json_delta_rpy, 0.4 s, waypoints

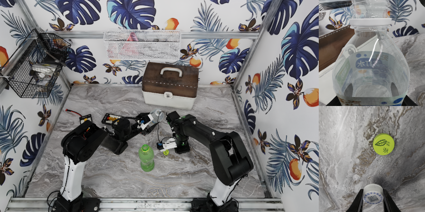R 259 -163 46, -2 -1 -100, 99 15 -2, 30. L 405 -32 116, 60 -80 -2, -75 -55 -37, 60. Camera -122 -60 885, 62 0 -78, 0 -100 0

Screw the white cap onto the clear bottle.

{"right": {"position": {"x": 68.4, "y": 31.4, "z": 125.2}, "rotation": {"roll": 4.9, "pitch": -11.4, "yaw": 17.7}, "grip": 0.29}, "left": {"position": {"x": -0.1, "y": 0.1, "z": -0.2}, "rotation": {"roll": 0.0, "pitch": 0.1, "yaw": 0.0}, "grip": 0.22}}
